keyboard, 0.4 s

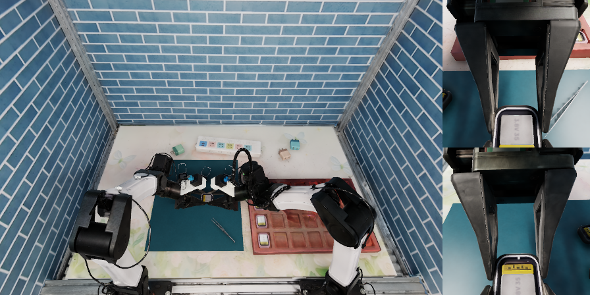R -22 777 405, -93 38 0, 0 0 100, 36. L -56 776 405, 86 51 1, 2 0 -100, 36. Camera 881, 1 77 64, 100 -2 0

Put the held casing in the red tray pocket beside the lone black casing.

R> r1 w1 x7 L> a4 r1 z19
